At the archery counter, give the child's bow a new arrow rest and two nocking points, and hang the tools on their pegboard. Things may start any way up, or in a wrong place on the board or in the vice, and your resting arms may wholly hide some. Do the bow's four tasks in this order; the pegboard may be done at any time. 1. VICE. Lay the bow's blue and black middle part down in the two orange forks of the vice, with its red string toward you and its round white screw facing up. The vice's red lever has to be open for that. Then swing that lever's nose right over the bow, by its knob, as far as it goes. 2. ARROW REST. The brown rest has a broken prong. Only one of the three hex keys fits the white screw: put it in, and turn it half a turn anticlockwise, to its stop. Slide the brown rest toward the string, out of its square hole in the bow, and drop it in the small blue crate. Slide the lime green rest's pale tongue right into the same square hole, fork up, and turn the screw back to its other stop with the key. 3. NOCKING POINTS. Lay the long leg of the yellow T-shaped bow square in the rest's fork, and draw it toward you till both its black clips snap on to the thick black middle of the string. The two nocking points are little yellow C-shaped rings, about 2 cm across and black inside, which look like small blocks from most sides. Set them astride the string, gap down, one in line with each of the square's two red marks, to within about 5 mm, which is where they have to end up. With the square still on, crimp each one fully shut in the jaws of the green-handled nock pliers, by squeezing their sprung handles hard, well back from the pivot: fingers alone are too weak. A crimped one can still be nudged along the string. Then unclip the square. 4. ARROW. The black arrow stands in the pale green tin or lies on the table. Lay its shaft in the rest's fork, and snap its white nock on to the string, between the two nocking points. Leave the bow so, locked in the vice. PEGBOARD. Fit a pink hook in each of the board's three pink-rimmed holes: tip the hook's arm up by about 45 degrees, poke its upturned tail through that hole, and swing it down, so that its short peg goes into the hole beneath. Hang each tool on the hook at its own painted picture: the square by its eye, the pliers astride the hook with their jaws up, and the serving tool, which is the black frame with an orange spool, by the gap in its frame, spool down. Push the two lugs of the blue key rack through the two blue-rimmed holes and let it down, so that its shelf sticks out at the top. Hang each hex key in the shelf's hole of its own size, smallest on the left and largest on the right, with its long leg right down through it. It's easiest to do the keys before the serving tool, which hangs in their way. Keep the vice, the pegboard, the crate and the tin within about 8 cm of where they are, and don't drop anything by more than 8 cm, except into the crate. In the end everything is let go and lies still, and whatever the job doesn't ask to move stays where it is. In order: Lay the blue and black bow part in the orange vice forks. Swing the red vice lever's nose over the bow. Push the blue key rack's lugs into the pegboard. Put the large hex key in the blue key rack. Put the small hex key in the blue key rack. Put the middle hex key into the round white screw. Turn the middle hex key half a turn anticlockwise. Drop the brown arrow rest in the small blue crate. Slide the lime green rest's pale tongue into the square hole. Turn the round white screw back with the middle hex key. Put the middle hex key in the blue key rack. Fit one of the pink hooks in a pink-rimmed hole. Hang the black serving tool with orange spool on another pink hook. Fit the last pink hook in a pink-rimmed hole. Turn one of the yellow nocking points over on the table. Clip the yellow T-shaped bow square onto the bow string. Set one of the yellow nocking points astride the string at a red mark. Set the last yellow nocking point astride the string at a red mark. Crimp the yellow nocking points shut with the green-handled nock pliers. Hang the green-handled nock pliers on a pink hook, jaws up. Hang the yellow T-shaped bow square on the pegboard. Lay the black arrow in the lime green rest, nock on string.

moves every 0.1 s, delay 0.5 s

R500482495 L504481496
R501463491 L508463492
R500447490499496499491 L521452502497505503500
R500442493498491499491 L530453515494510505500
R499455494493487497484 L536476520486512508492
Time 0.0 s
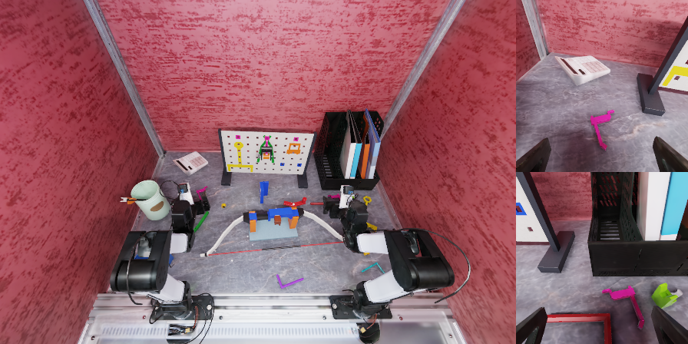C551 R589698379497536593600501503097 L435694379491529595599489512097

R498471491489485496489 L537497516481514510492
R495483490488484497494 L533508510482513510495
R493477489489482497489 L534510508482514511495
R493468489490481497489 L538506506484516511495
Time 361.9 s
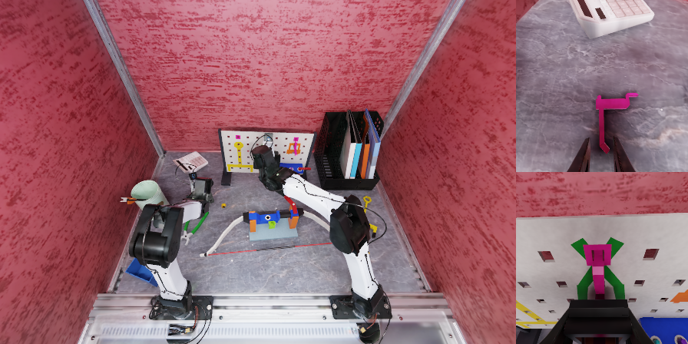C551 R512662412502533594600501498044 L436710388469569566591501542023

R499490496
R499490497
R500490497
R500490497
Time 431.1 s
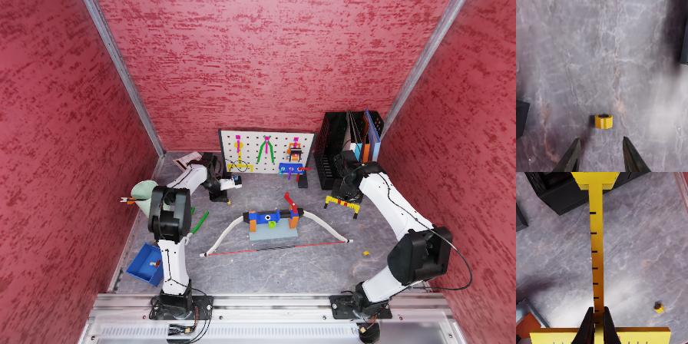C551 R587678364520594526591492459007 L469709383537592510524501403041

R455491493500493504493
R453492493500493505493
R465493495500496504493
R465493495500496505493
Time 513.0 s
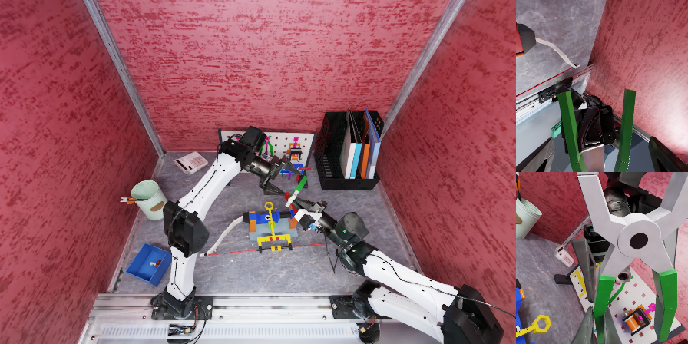C551 R532650346426490567551427546008 L531643357588542478547418533089

R495476516490504505492 L457508494524506511500
R492488526483507507492 L458505495526506511500
R488502533478509508492 L459508497525506511500
R487511536475511509492 L459511498524506511500
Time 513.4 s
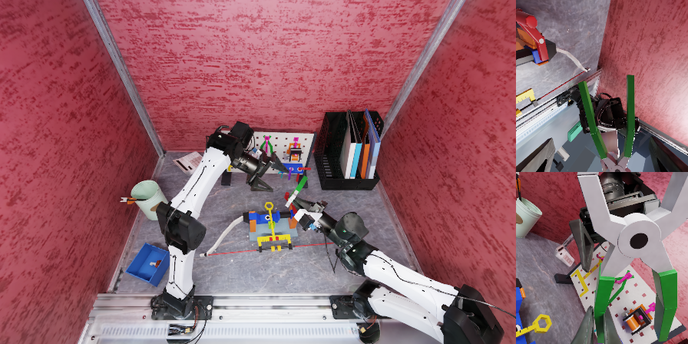C551 R532650346426491567551428547008 L521643358585549481553417520089

R488511537475512510492 L459511500524506511500
R490508536476514512492 L459510501525506511500
R490506536477515513492 L460509502526506511500
R489509535478516513492 L461507503527506511500
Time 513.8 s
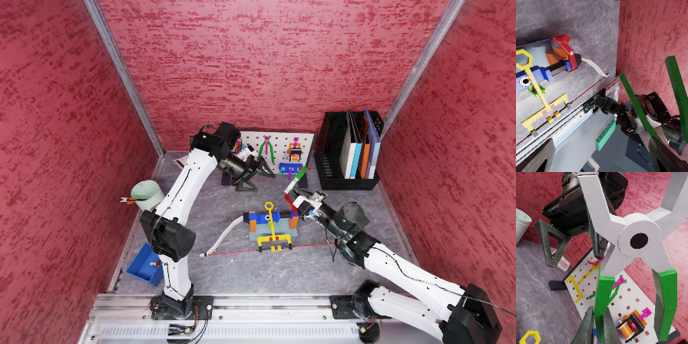C551 R529641351429492570556434549008 L509643356579560492560420498089

R489512535479517513492 L461506504528507511500
R488516534479518513492 L461506505528507511500
R488518533480518513492 L461506506527507511500
R488520532481519513492 L462506506527507511500
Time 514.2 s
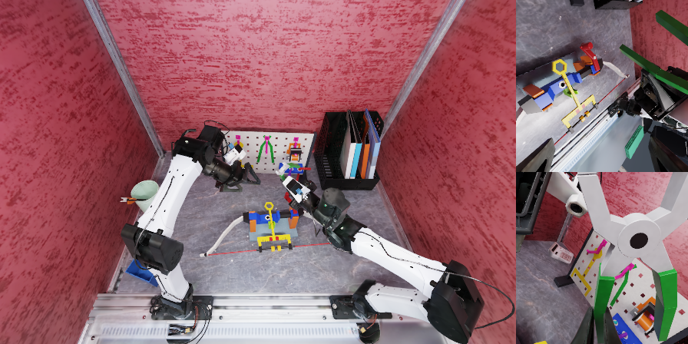C551 R524644363438504578567451556008 L496645354573568503567429478089

R488521531482520513492 L462505506527507511500
R487524529483522513492 L462505506527507511500
R487527527484523513492 L462504506527507512500
R488530525486524513492 L463504506527507512500
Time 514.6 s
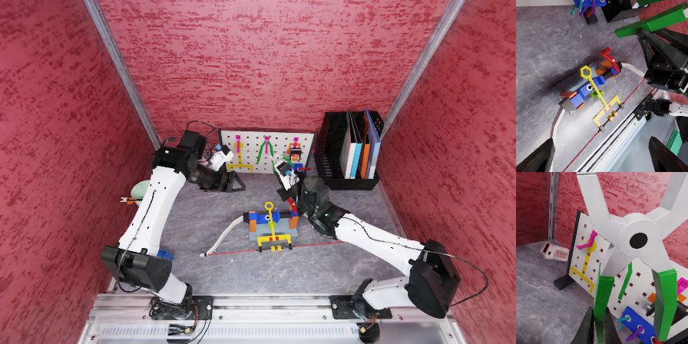C551 R519648373449515585579470553008 L484645352567572518572444458089

R489532524487525512492 L463503506527508512500
R492531523490525512492 L464503506527508511500
R495528520492524511492 L468501506525508510500
R500522514494520508492 L478500505520508507500
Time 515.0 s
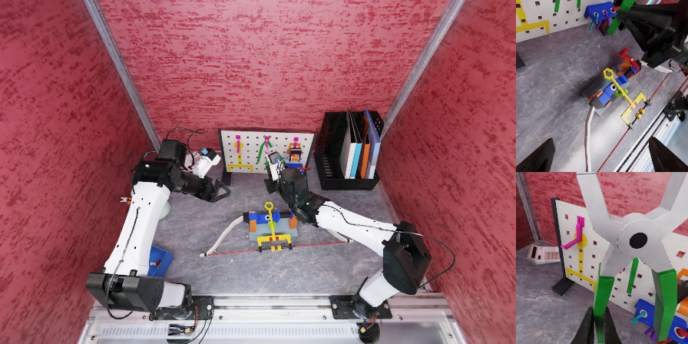C551 R512654383463525590591488541008 L472646351561572534574463444089

R503517513496518507492 L490498506514508504500
R504513511498516506492 L498498506508507502500
R503512511499515505492 L501499505505505500500
R503513508499512503492 L501500504502503499500
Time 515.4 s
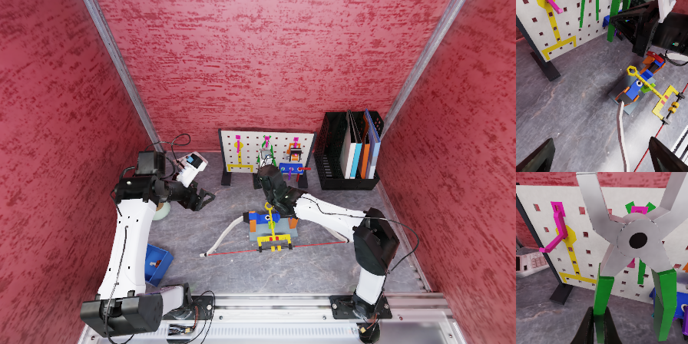C551 R506663391479532592598502521008 L459648351554568549575487436089

R503511507499509501492 L501501504501502499500
R505508508499506500492 L501501504
R504505509499504499492 L500501503
R505504511499504499492 L500502503
